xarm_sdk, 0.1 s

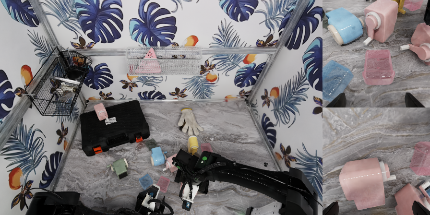R 163 -70 97, 11 9 -99, 36 93 12, 88. L 130 76 51, 79 -39 -47, -45 -89 -3, 71. Camera -96 56 872, 67 -1 -74, -2 -100 0
right.set_servo_cartesian([163.0, -69.6, 96.9, 172.9, 4.0, 158.4])
right.set_gripper_position(812)
left.set_servo_cartesian([129.8, 76.1, 51.3, -176.6, -62.1, -30.0])
left.set_gripper_position(651)

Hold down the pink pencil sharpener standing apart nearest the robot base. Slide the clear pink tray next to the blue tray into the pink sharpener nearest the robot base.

right.set_servo_cartesian([148.2, -76.0, 90.9, 180.1, 4.0, 164.5])
right.set_gripper_position(817)
left.set_gripper_position(643)
